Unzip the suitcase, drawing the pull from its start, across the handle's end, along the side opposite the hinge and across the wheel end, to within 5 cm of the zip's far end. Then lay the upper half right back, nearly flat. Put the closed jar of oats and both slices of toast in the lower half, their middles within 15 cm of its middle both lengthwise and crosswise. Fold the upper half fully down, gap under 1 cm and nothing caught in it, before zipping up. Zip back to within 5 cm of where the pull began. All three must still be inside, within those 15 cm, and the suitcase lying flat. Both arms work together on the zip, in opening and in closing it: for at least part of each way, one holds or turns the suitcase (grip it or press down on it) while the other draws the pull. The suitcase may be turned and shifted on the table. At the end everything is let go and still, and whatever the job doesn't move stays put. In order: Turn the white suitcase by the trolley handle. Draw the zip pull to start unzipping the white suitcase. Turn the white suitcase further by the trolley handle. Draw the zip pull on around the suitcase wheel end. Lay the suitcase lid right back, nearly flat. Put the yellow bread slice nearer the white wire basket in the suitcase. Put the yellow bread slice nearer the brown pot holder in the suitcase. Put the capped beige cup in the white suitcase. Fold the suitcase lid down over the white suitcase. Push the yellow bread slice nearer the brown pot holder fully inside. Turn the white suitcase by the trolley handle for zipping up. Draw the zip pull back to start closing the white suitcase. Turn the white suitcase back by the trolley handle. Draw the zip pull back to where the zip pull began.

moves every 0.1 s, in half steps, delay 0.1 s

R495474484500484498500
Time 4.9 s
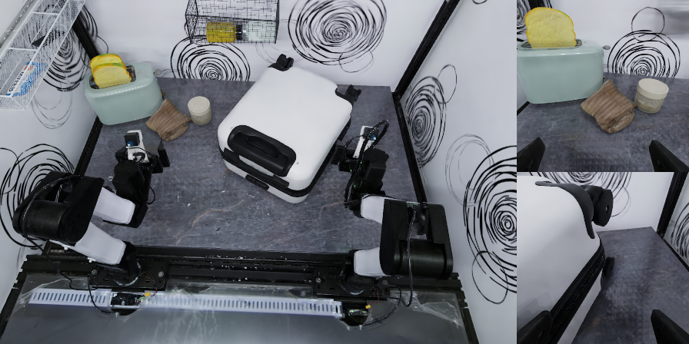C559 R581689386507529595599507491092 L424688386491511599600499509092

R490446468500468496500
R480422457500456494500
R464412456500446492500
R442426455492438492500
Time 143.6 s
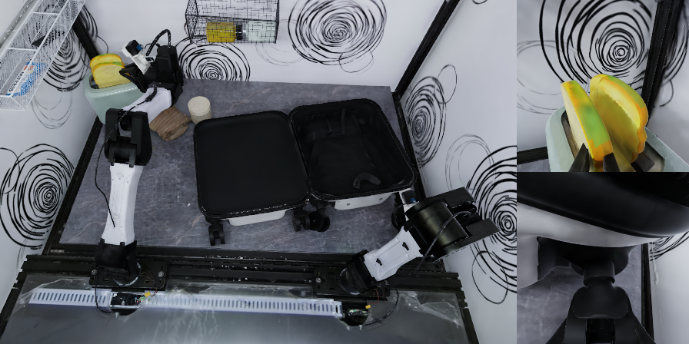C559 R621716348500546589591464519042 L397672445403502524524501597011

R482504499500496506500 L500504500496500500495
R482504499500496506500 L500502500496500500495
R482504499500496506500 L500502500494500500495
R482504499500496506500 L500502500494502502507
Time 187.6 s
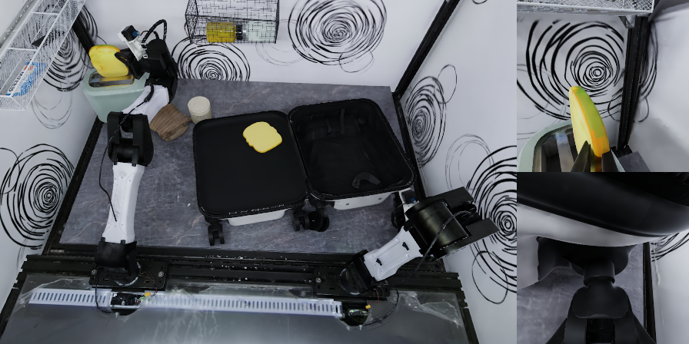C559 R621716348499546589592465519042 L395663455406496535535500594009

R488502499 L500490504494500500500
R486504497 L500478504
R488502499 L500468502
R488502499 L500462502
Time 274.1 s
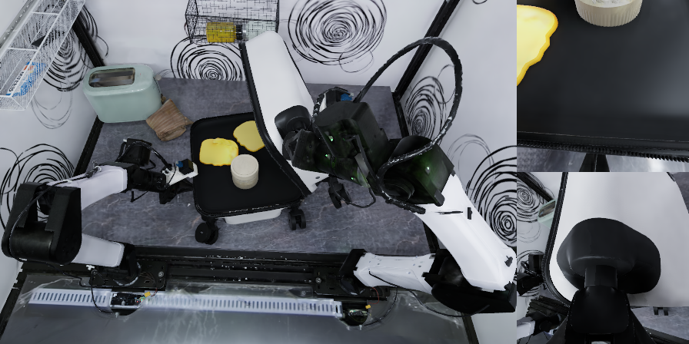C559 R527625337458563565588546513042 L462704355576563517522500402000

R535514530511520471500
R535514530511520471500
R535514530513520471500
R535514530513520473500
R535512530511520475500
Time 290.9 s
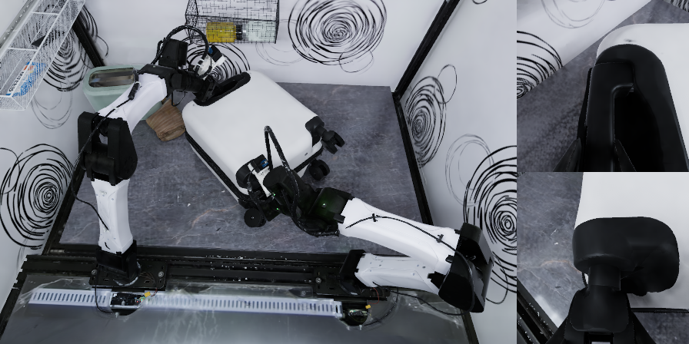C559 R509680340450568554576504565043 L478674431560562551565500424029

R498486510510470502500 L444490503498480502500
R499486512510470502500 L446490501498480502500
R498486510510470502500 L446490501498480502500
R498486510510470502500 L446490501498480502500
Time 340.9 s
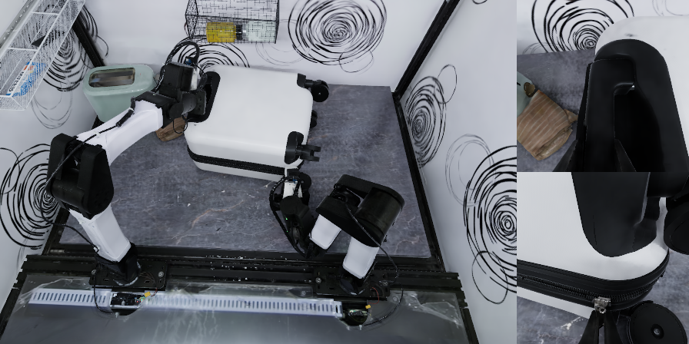C559 R530703364488524596599501512006 L462673417510563577599502485028

R547468528514504499500 L502510460500468498500
R543470524514506499500 L502510466500472498500
R539470520514510497500 L501510474498478500500
R535470516514512497500 L501510480498482500500
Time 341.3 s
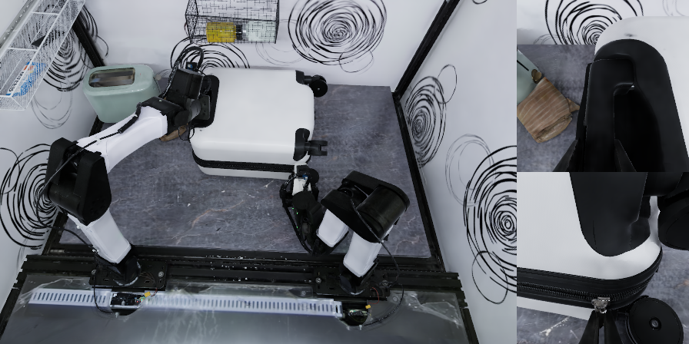C559 R536703366488524596599501512006 L463673412502563578600502495028

R533472516514512497500 L499510484498484500500
R535472516512514497500 L499510484500486500500
R535474514512514497500 L501510484500486500500
R537476514512516495500 L501508484500488500500
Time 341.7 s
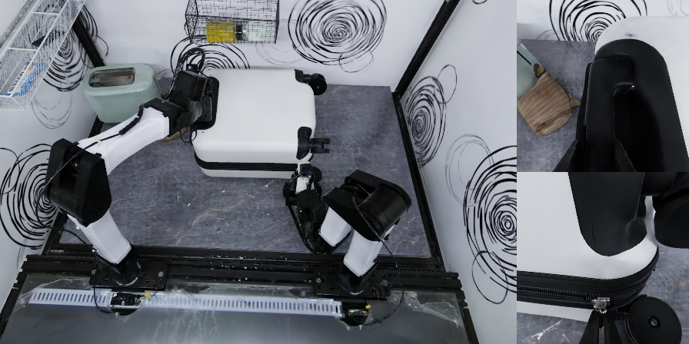C559 R538703367489524596599501511006 L463673410500563578600502499028

R539476514512516495500 L501508486500488500500
R535476512512516495500 L501508488500490500500
R531476511512516495500 L500508490500492500500
R528476509512514497500 L500508492500492502500
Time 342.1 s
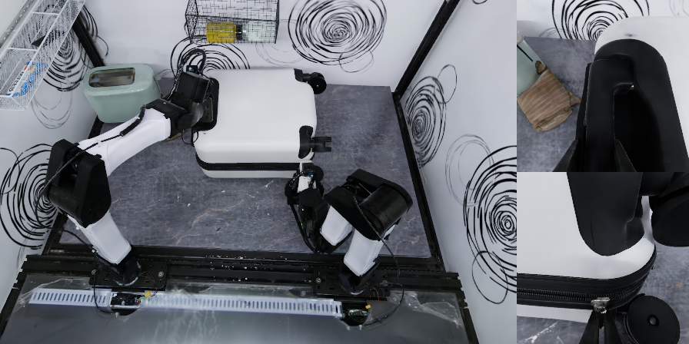C559 R540703368490524597599501510006 L464673409498563577600501501028

R528476509512514497500 L500508494500492502500
R528476509512514497500 L498508494500492502500
R524476509512514497500 L496508498
R520478507510512498500 L496506500
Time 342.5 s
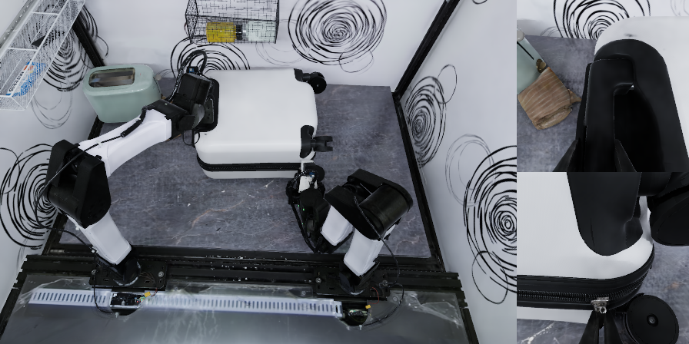C559 R541702368491523597600501509006 L464673408497563577600501503028

R516482505508510498500 L496504502
R512486505506508500500 L496502504
R510490504504506500500 L496500506
R506492504 L496498506
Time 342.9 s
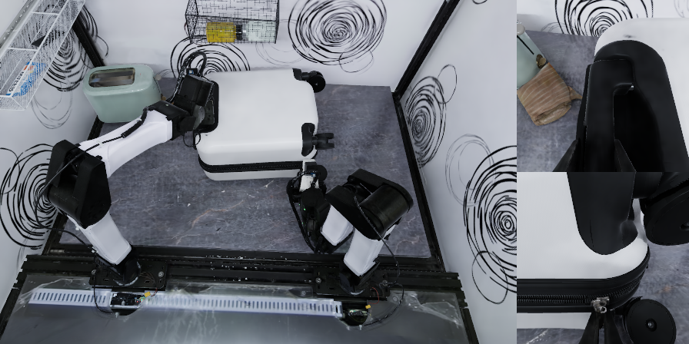C559 R542701369494520598600499506006 L464674407496564577600500505028

R506494502 L496498508
R504496502 L496498508
R504496502 L496498508
R504496502 L496496508
R504496502 L496496506
R504498502 L496496506
L498496506
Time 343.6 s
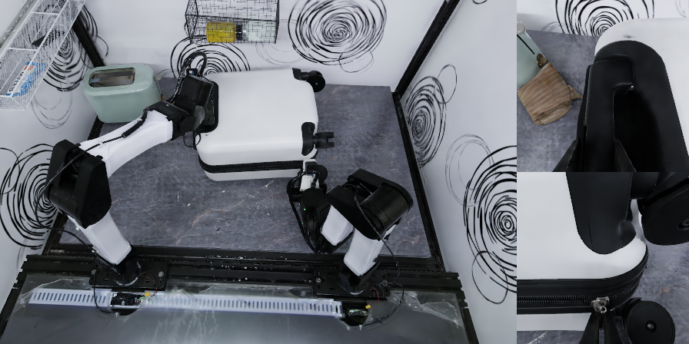C559 R543700369495520598600499505006 L464674407496564577600501505028

L498496506
L498496504
L498496504
L498496504
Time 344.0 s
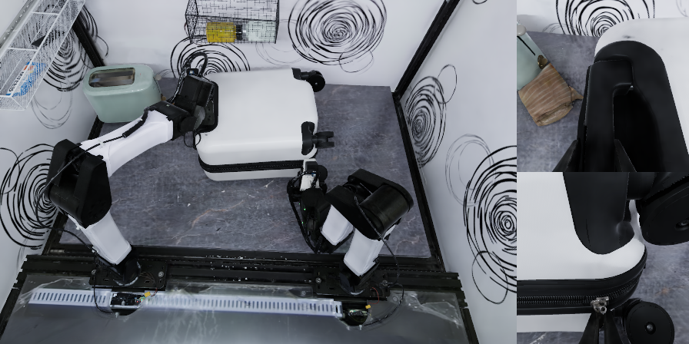C559 R543700369495519598600499505006 L464674408495564577600502505029

L500496504
R500504500498498500500 L500496500
R500508500494494500500 L500494498502498498500
R500510502492490498500 L502496494502496498500
R496514500490486498500 L502496490502494498500
R486512499490478498500 L501494486502490498500
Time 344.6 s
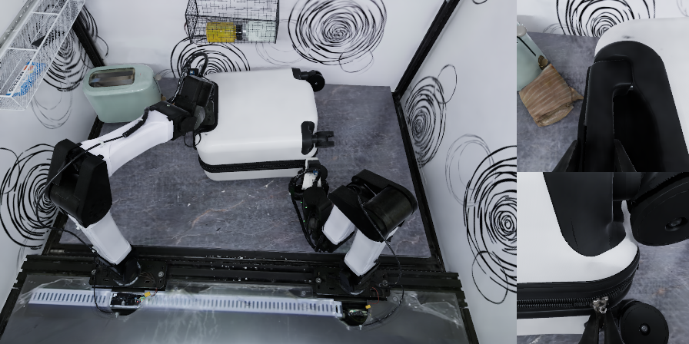C559 R545699370497520598600499504006 L464675408495564577600502505029

R476510497490470500500 L501496480502488498500
R476508497490468500500 L503496476500486498500
R476508497492466502500 L503496474500484496500
R476504499494464502500 L501496472500484496500
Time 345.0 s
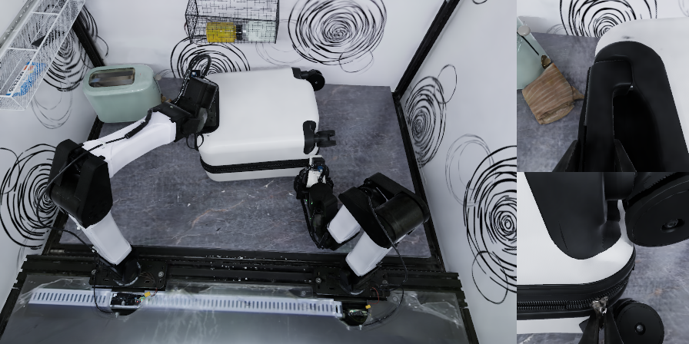C559 R548700371494523597600498507006 L465674406492563577600504508029

R474502499496464504500 L501496470500484494500
R470502497498462504500 L499496470498484494500
R468502496498462504500 L499496470498484494500
R466502496498460504500 L499496470498484494500
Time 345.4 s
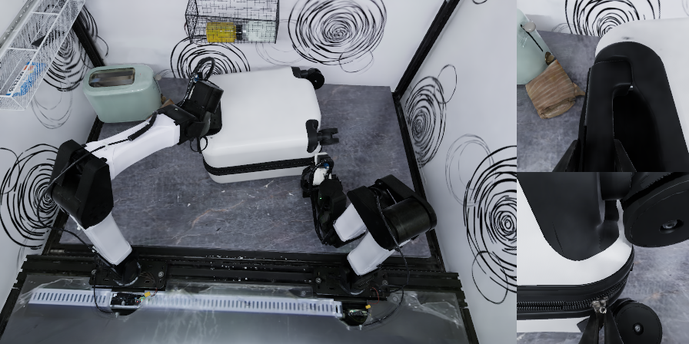C559 R551700373489524596599498512006 L466674404488562578599505512029

R464502494498458504500 L498496468498482494500
R462504492498458504500 L498496468498482492500
R460504492498456504500 L497496470498482492500
R460504492498456504500 L497496472498482492500
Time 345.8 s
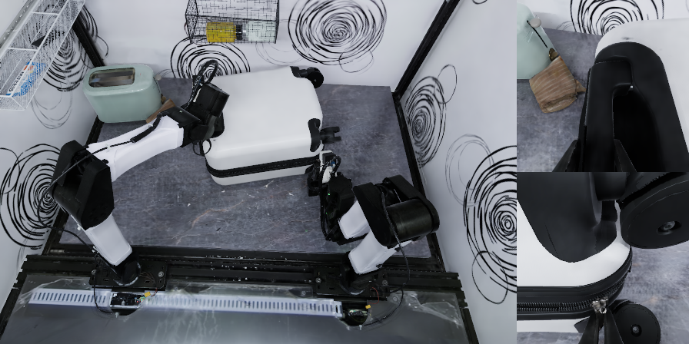C559 R554700374484524596598499517006 L467674402484561577599505516029

R458504492498454504500 L495496472498482492500
R456506494496454504500 L495494472498482492500
R456508496496454504500 L495494472498480494500
R456510498496452504500 L495494472498478494500
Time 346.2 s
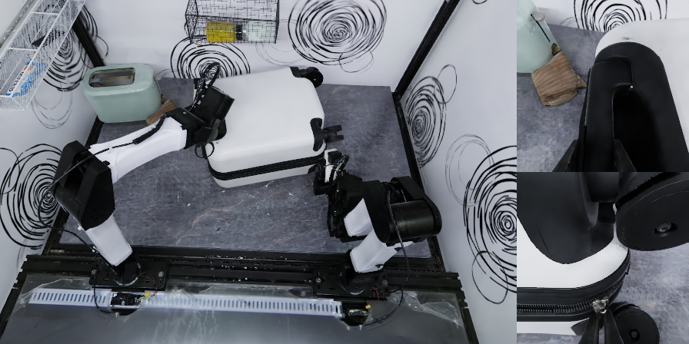C559 R557699375478523595597499523006 L468675399482562576598504520029

R454514498494452504500 L495492470500478494500
R454514500492450504500 L494492468502476496500
R454516500492450504500 L494492466502474494500
R454516500492450504500 L496492464502474494500
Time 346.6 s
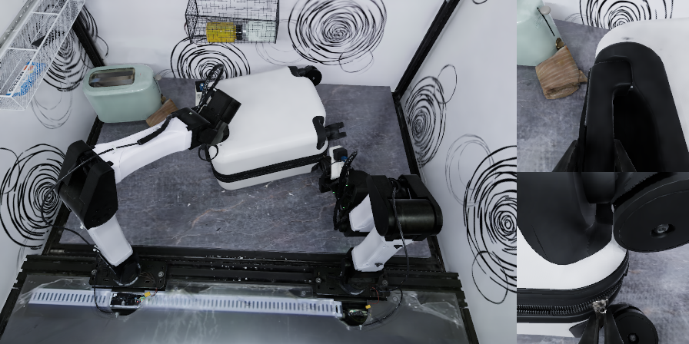C559 R560699378472523593596499529006 L470675396478562575597505525029

R454518500492448506500 L496490464502474494500
R456518500492448506500 L498490462502472494500
R456518500492446506500 L500490460502472494500
R458518500490448506500 L502490456502472494500
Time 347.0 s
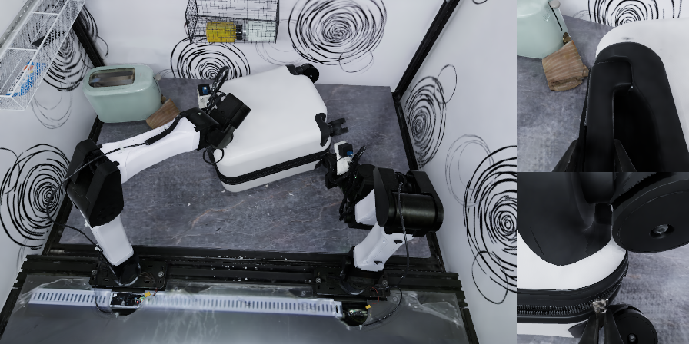C559 R563699381465523591593499537006 L472675393472562573595505532029

R458518502490448506500 L500490454502472494500
R460518502490448506500 L502490454502474494500
R462518504490450508500 L502490454502474494500
R456518494490454508500 L498490460502478494500
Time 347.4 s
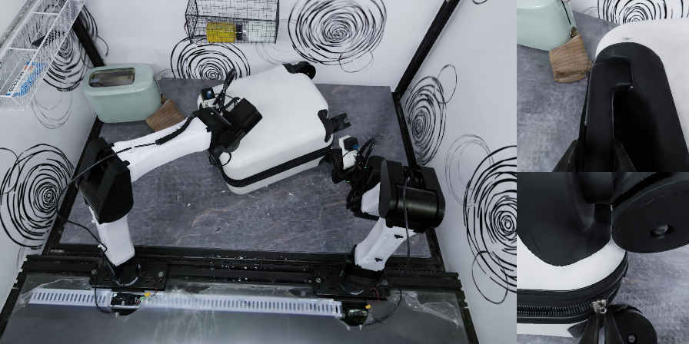C559 R566699386457524587590498545006 L474675389466562571592505540029

R456518492492460508500 L498490466502482494500
R455516490492466508500 L496490468502484494500
R458514492494468508500 L497490470502486494500
R460514492494470506500 L497490470502486494500
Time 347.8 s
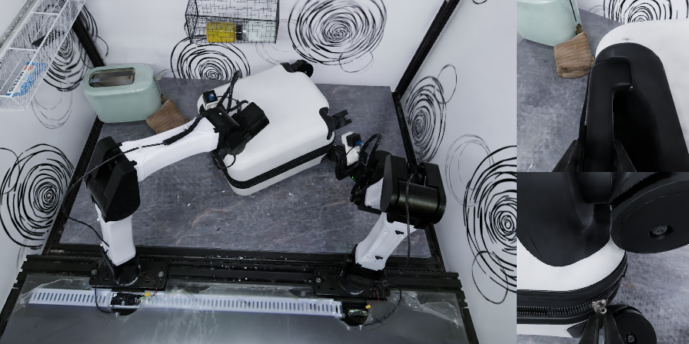C559 R568699388453524585587498549006 L475675387463562569589504544029

R462512494494470506500 L499490472502488494500
R464512496494472506500 L499490472502488496500
R466510498494472506500 L499490472502488496500
R464512494494474506500 L499490474502490496500
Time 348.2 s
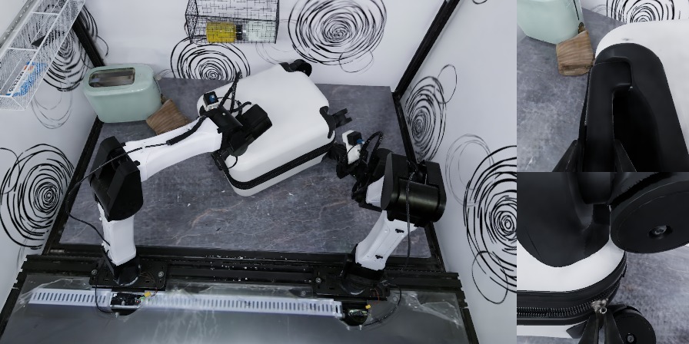C559 R568699390452524584587498550006 L476675386461562569588504547029

R461512490494474506500 L497490476500492496500
R459512488496474506500 L495490476500492496500
R459512488496474506500 L495488478500492496500
R459512488496474506500 L493488478500492496500
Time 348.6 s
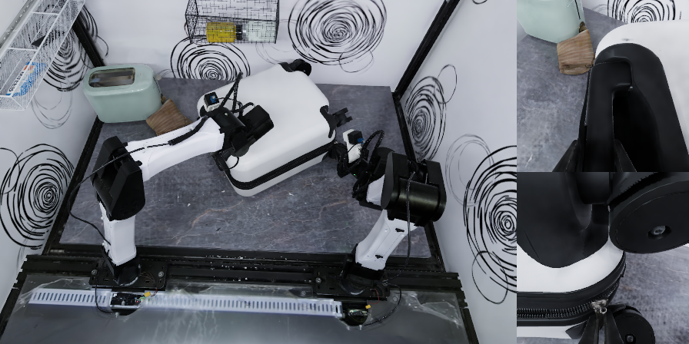C559 R569699390452524584587498550006 L477675386460561568588504548029

R459512488494474506500 L493488478500492496500
R461510486494476506500 L493490480500494496500
R465510484494478506500 L493490484
R467510482494482506500 L496490490
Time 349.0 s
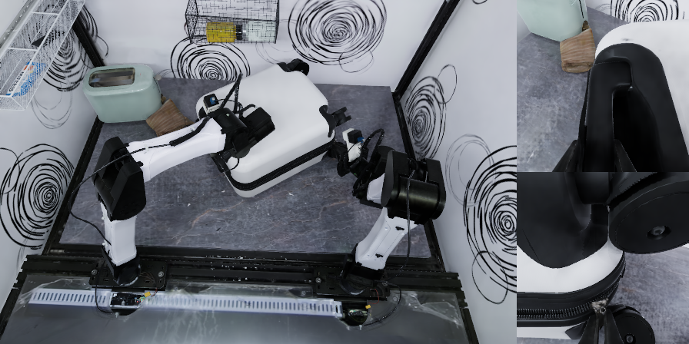C559 R568699391450524583585498552006 L476675384459561567587503550029

R469510481494482506500 L496490494
R471510481494484506500 L498490496
R473510481494486506500 L498490498
R475510483494486506500 L500490500
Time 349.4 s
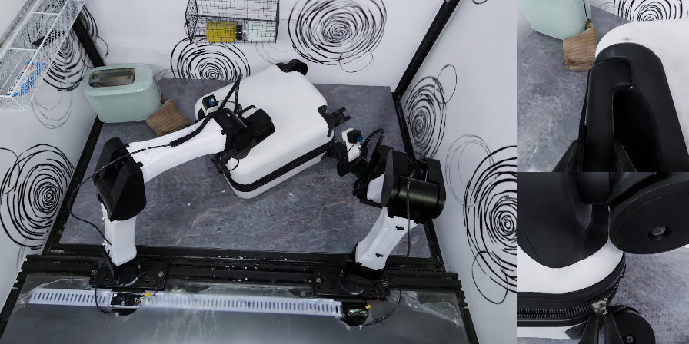C559 R568699391448523582584498554006 L476675383458562566586504551029

R477508483494488506500 L500492502
R481506485496490504500 L502492502
R483506487496492504500 L502492504
R485506489496494504500 L504492504
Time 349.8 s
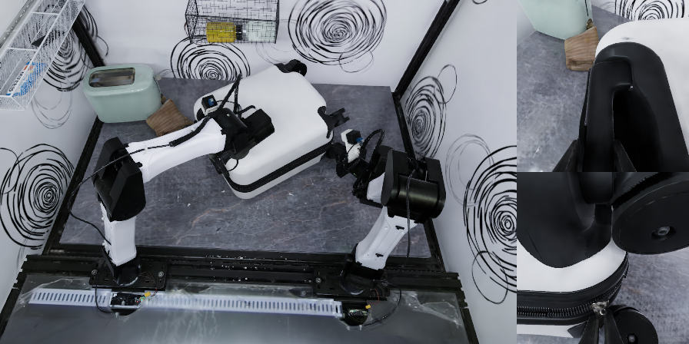C559 R567699390446524581583499556006 L475674382458562566586505551029

R488504493 L504494504
R492502492 L504496504
R494498496 L506496504
R498496498 L508498504504500496500
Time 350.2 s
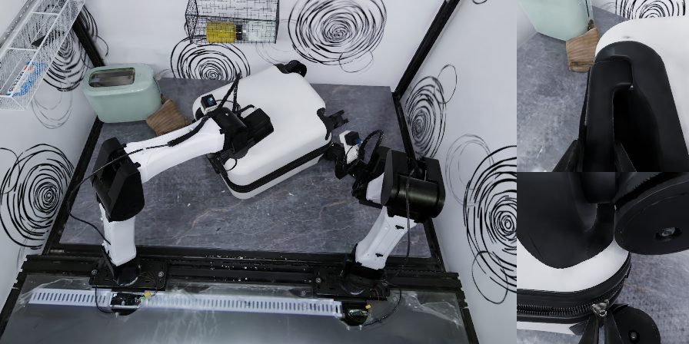C559 R565701389444525579582501557006 L475674382457562566586506550029

R498494500 L508500506504500494500
R500494500 L508500506504500494500
R500494500 L508500506504500494500
R500494500 L508500504504500494500
R500494500 L508500504504500496500
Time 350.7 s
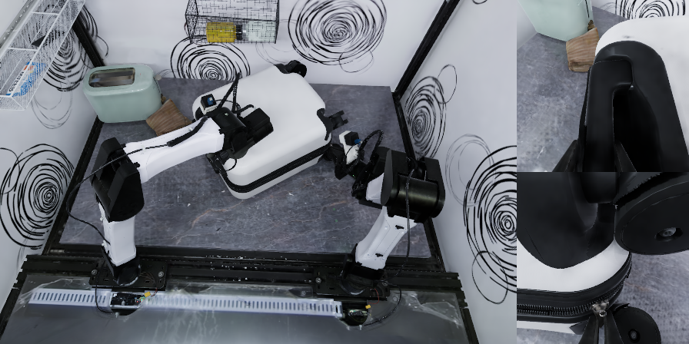C559 R565701389444525579582501558006 L474674382458562566586506550029

R500494500 L508500504504500496500
R500494500 L508498504504498496500
R500494500 L508500504
R500494500 L508500504
R498494494 L508498504
R493494488502498500500 L506500504504500496500
R493494484504500500500 L508500504
R493492482 L508500504504504496500
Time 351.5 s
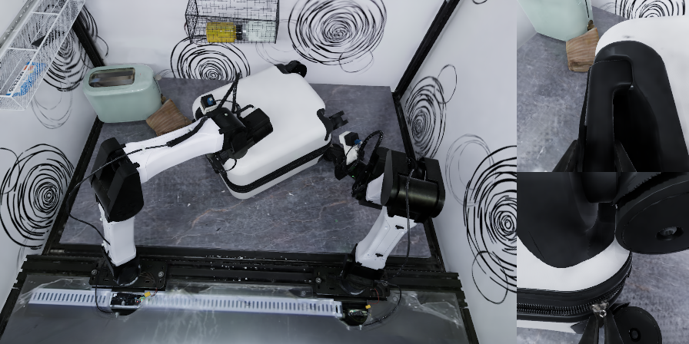C559 R565701389444525579582502558006 L474674382458562566587506550029

R489488479508504498500 L506500504502504496500
R485482479510506496500 L506502504502504494500
R471480477510508496500 L506504504502504494500
R459476480512506495500 L504506502504504494500
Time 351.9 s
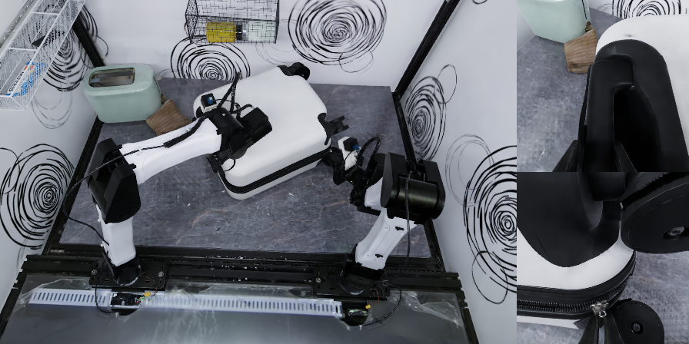C559 R563703384445526579583504556006 L474673382459562567588507547029

R453476486514508495506 L502508502502502494500
R464476494514512493500 L500508500
R460474494516512493500 L502510500
R468472498518516493500 L500512498
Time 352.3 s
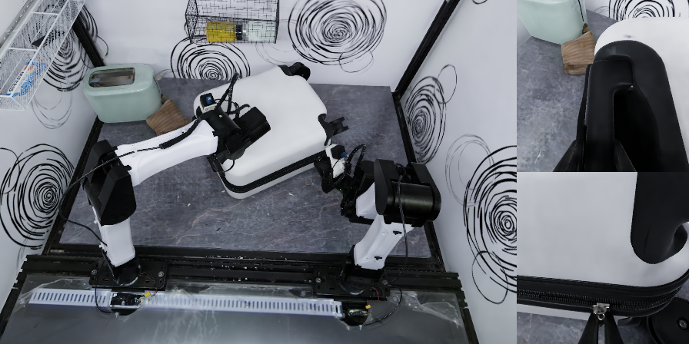C559 R552704377442527577581506559007 L475672382462561569589503546028

R470472497518516493500 L498514498
R472474497518516493500 L498514498
R468478496516512493500 L498514498
R470480495518510493500 L498514498
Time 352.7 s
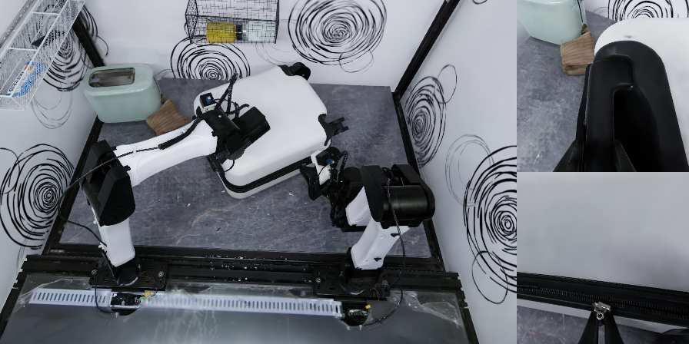C559 R541704371437527573577508563007 L475672382462561570589503546028

R488480507518514491500 L498514498
R495482512518516491500 L498514498
R499484518520516489500 L500514498
R505484522521518487500 L500512498
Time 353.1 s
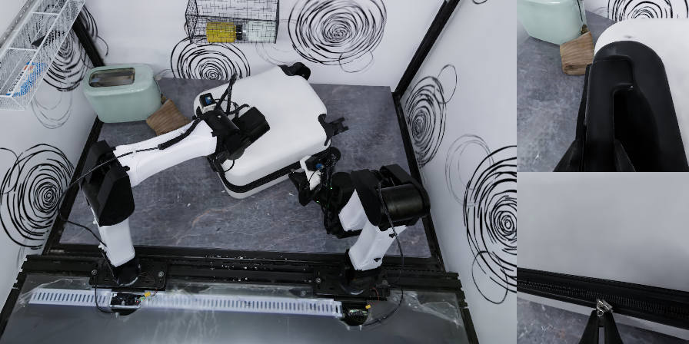C559 R533704366432526569573511567006 L475672382462561570589502546028

R507486522521516485500 L500512498
R511488523523516485500 L500512498
R511488523523516485500 L498512498
R513490523523516485500 L500512498
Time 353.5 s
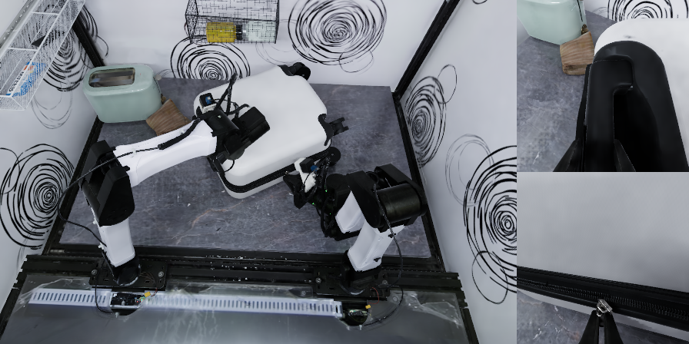C559 R528704364430526566571513570006 L475672382462561570589502546028

R515490523521516485500 L500512498
R515492525521516485500 L500512498
R515492523521514483500 L500512498
R515494523521514483500 L500510498
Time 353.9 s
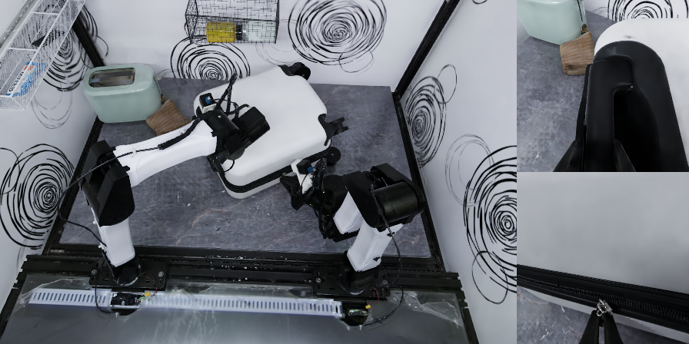C559 R526704363428525565569513571006 L475672382462561570589502546028

R519494525521516483500 L500510498
R523494527521518483500 L500510498
R525494529521518483500 L500510498
R525494531521518483500 L500510498
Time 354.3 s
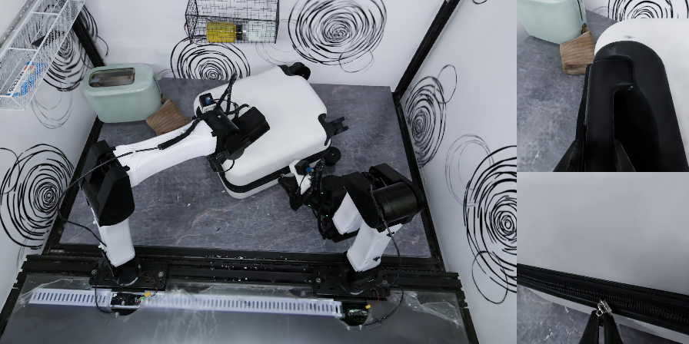C559 R525704362427525564568513572006 L475672382462561569589502546028

R527494531521518483500 L500510498
R527494531521518483500 L498508498
R525494529519518485500 L498508498
R525494529517518487500 L498508498
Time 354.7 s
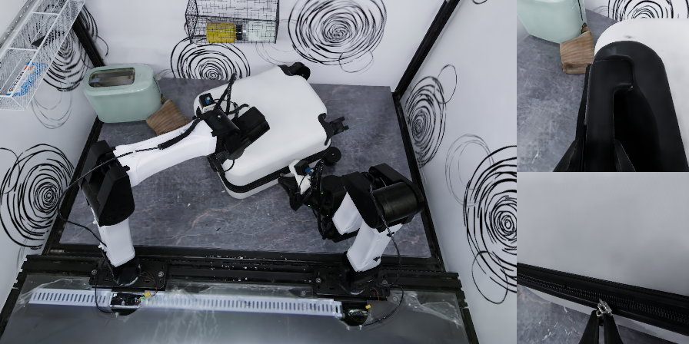C559 R525703362428525564568510573006 L475672382463562569589502546028

R525496527516518489500 L500508498
R523496525512518491500 L500506498
R521498523508516494500 L500504498498502506500
R519498521504516496500 L498504498500504506500
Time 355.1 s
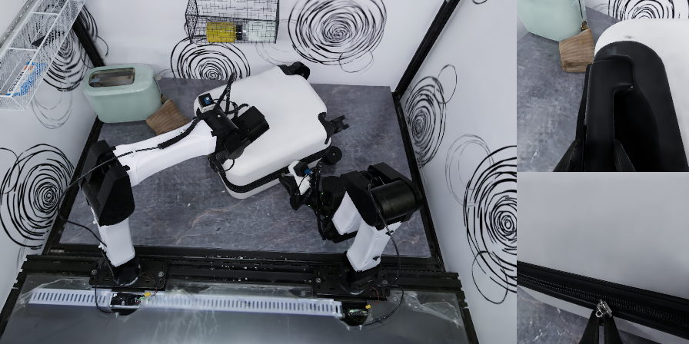C559 R526703363429524566569503573006 L475673382463562569588501547028

R517498519502514498500 L498504498498504506500
R515500517500514500500 L498504496498502506500
R513500515498512502500 L498502494498502506500
R513500513498510502500 L496502494496502506500
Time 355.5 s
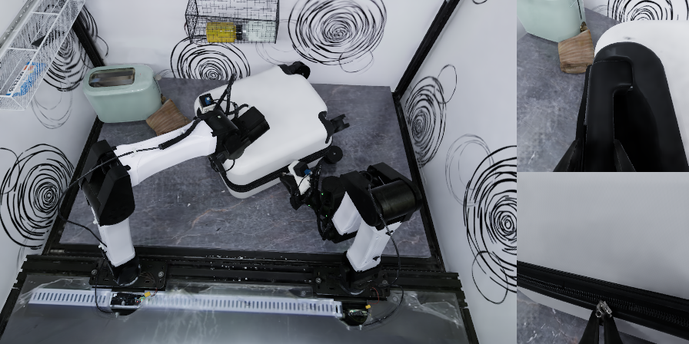C559 R526703364431524568570500571006 L475673383463562570588500547028

R511500512498508502500 L496502494496502506500
R508500510498508502500 L496502492496502506500
R506500510496506502500 L496502492496502504500
R506500508498506502500 L496502492496502504500
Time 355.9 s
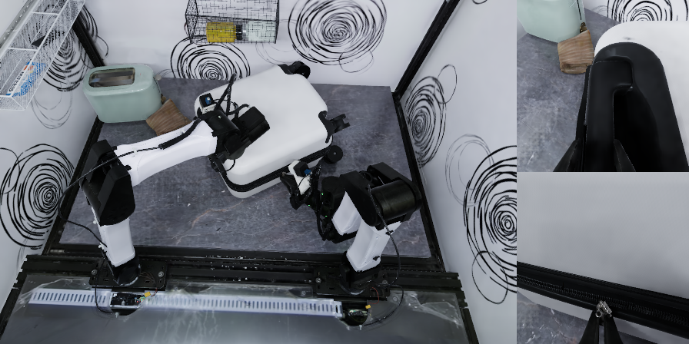C559 R526703364431524569571500571006 L475673383463561570588500547028

R506500508 L498502494
R506500508 L498502494
R506500508 L498502494
R506500508 L498502494
R506500508 L496502494
R506500508 L498502494
R506500508 L498502494
R506500508 L496500494
R506500508 L496502494
R500500504 L498502496
R494500502500502500500 L500502496498504504500
R488500499500504500500 L500500498
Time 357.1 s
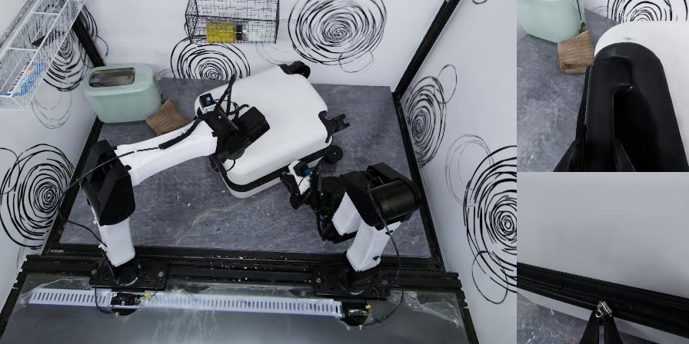C559 R526703364432524569571500570006 L475673383463561570588500547028

R484500497500506500500 L500500500498504504500
R484500499500512502500 L500500500496504504500
R486500499500514502500 L500500500496506502500
R482502495498512502500 L500500500496506502500
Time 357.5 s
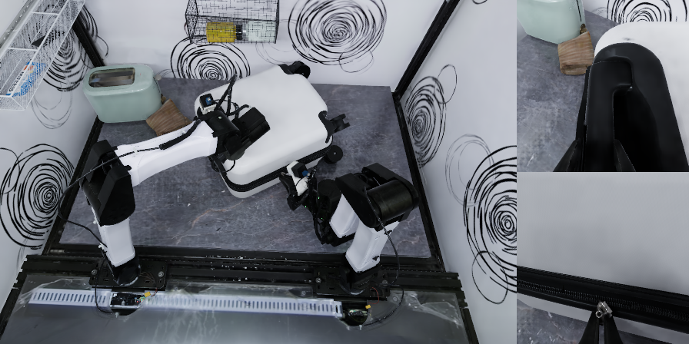C559 R526703364437524574576499565006 L475673383463561570588500547028

R480502491498510502500 L500500500496506502500
R477504489498510502500 L500500500496506502500
R475506489498508502500 L502500500496506502500
R475506489496508500500 L502500500496506502500
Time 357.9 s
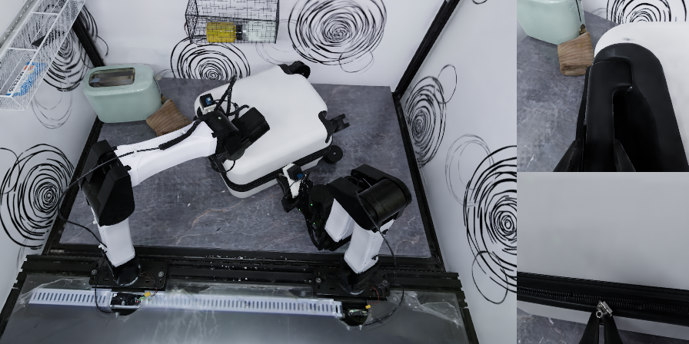C559 R523703363443523579581498559006 L475673383463560571589500546028

R475508487496508500500 L502500500496506502500
R475508487496508500500
R473510485496506500500
R473512485496506500500 L500500498
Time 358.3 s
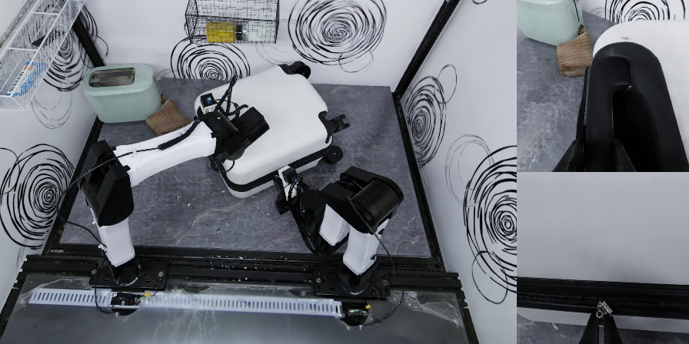C559 R521703362449523583585498552006 L475673383464561571590502544029

R473512485494506498500
R471512483494506498500
R471514483494504498500
R469516481494504498500
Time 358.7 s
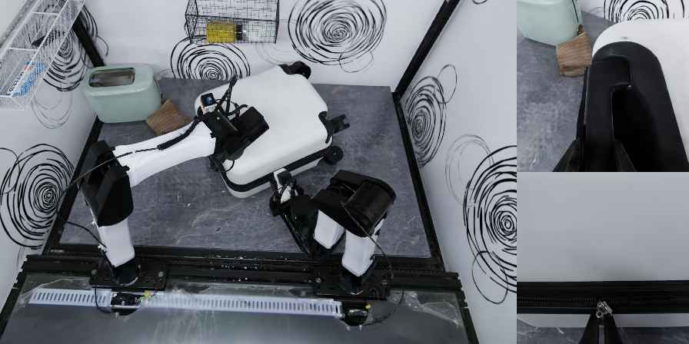C559 R518703360456522587589498545006 L475673384464561571590502544029

R469516481494504496500
R467518482494506496500
R467518480494506496500
R469520479494506494500
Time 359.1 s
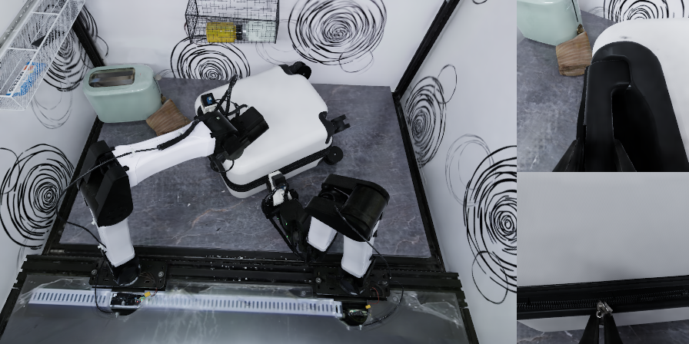C559 R515703359463522590592498538006 L475673383464561571590503543029

R469520479494506494500
R465520478494504494500
R459522476494502494500
R453522474492498492500
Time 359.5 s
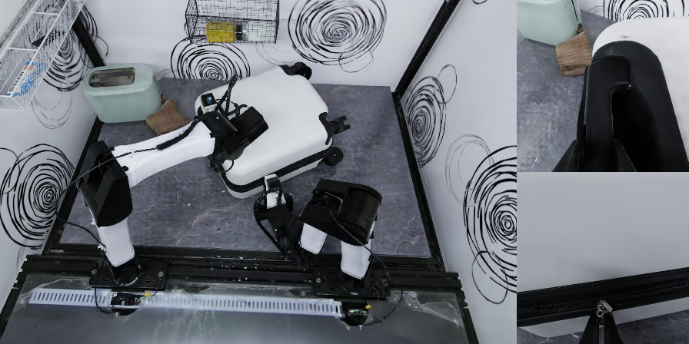C559 R514703357473521594596499528006 L475673383465561570590503543029

R447520473492496492500
R443522471492492492500
R441522471492490492500
R439522471492486492500
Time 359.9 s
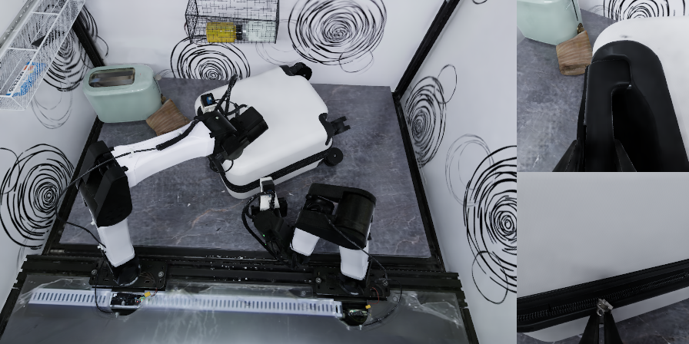C559 R511703356483520597598499518006 L475673383464562570590504543029

R436522469490484492500
R437522471490484492500
R437522471490484492500
R437522475490484492500 L502500504
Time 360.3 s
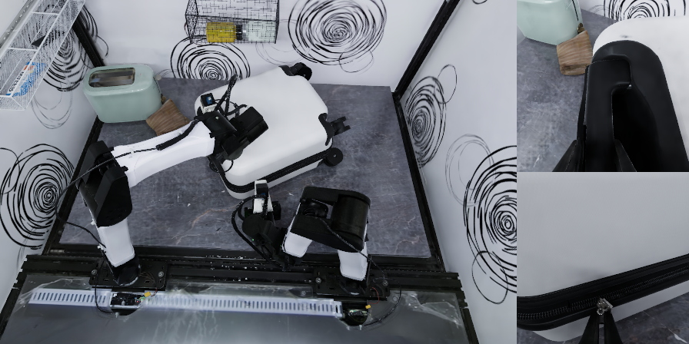C559 R508703354488519598599500512006 L475673383464562570590504543029

R435522475490482492500 L502500504
R435522477488482491500 L502500504
R433522479488480491500 L502500504
R429522481486476493500 L504500504
